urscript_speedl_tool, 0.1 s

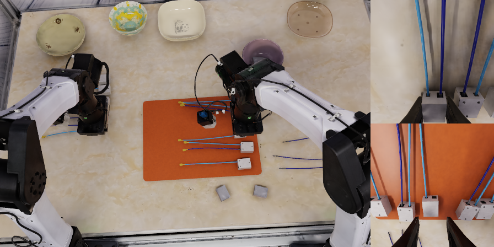R 119 803 310, 1 100 -1, -6 1 100, 39. L -261 836 328, 0 100 0, -2 0 100, 24. Camera 853, -3 93 37, 100 4 0

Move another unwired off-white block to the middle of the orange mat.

speedl(in_tool([0.005, -0.004, 0.079, -0.01, -0.07, -0.18]), a=5) # right
rq_move(148) # right
speedl(in_tool([-0.002, -0.006, 0.008, 0.00, 0.00, 0.00]), a=5) # left
rq_move(156) # left
